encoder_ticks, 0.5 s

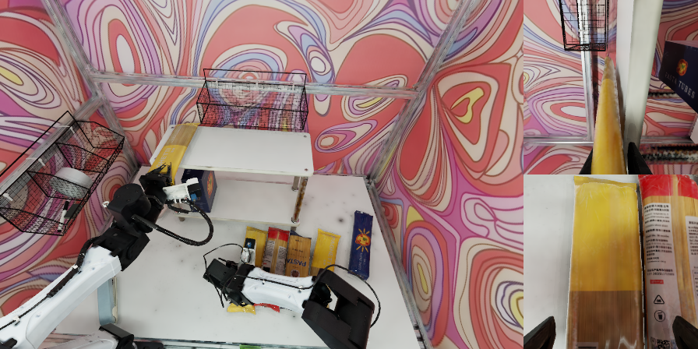R joints 64 105 64 -36 36 67, 244 -26 59, 61 -10 -79, -13 -99 2, 93. L joints -19 69 52 17 -16 91, 405 218 358, 100 -3 0, 0 0 -100, 21. Camera -61 -64 861, 68 2 -74, 5 -100 2
2780,3243,2771,1637,2460,2809,93,1833,2831,2642,2243,1861,3079,21

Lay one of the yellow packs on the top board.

2781,3247,2777,1639,2474,2813,94,1837,2862,2654,2197,1864,3082,0
